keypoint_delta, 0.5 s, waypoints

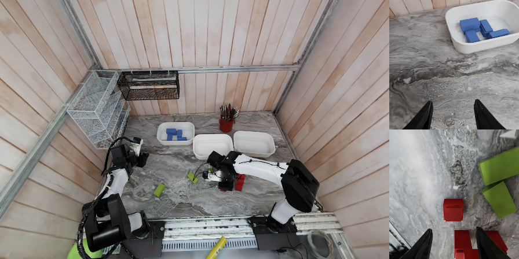R 137 834 309, 1 100 0, 20 0 98, 55. L -301 771 459, 20 63 75, 97 0 -26, 51. Camera 897, -2 78 63, 100 2 0

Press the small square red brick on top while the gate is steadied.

R502540499500501506498501497 L500500500504500499495500501
